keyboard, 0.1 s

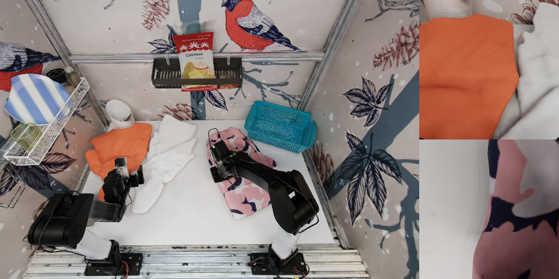R 38 810 456, -20 93 30, 93 8 36, 9. L -370 793 486, -7 30 95, 100 2 7, 90. Camera 879, 0 77 64, 100 1 0

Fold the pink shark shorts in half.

R> x9
